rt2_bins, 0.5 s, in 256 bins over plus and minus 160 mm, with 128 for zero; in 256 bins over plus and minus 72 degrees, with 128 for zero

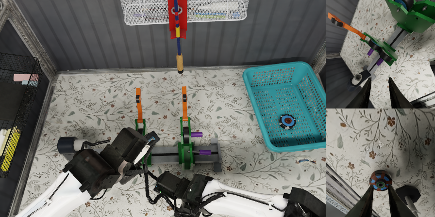R 153 -24 48, 5 8 -100, 89 -46 0, 31. L 266 150 212, 52 1 -85, -69 -58 -43, 33. Camera -16 -7 924, 53 7 -85, 2 -100 -7

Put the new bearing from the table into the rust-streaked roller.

0 127 129 128 128 129 129 205 128 128 128 128 128 128 161
